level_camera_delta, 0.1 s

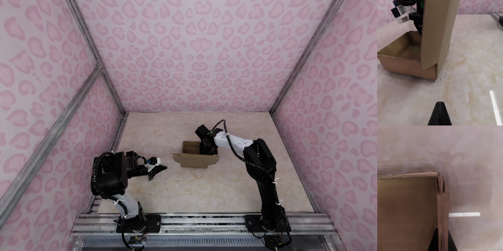R 114 861 481, -2 99 16, 100 3 -4, 6. L -129 819 369, 93 28 23, 22 4 -97, 0. Camera 892, 0 77 63, 100 0 0

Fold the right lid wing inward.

R500500500500500500497 L504498491497500492500
